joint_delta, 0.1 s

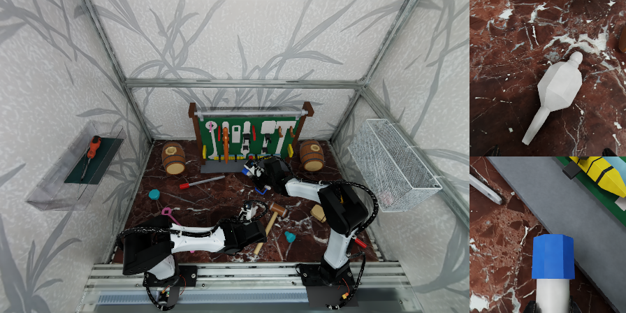R joints 29 109 62 8 -9 -22, 422 -34 78, 58 52 -63, 76 -62 20, 22. L joints -72 88 44 -15 -35 -46, 191 11 72, 67 -22 -71, -30 -95 2, 65. Camera -116 67 883, 64 -1 -77, -1 -100 1

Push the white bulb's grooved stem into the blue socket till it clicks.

R500500500500500500478 L512513505511498519501
